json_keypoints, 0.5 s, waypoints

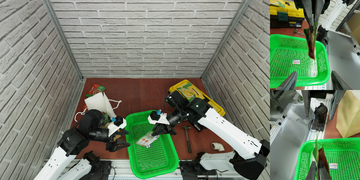R 103 -28 288, -35 74 -57, 94 26 -24, 4. L 78 101 283, 1 -91 -42, -94 -14 30, 59. Camera -121 59 883, 63 1 -78, 1 -100 0
{"right": {"points": [144.5, -117.0, 356.1, 91.6, -30.8, 290.5, 113.7, -24.7, 284.8]}, "left": {"points": [77.1, 209.8, 332.8, 40.3, 94.9, 295.0, 115.1, 106.4, 270.8]}}

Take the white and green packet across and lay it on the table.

{"right": {"points": [143.6, -118.3, 362.6, 93.9, -28.6, 299.5, 113.2, -23.3, 295.2]}, "left": {"points": [76.6, 209.9, 330.0, 38.6, 95.0, 293.4, 113.9, 105.3, 269.6]}}
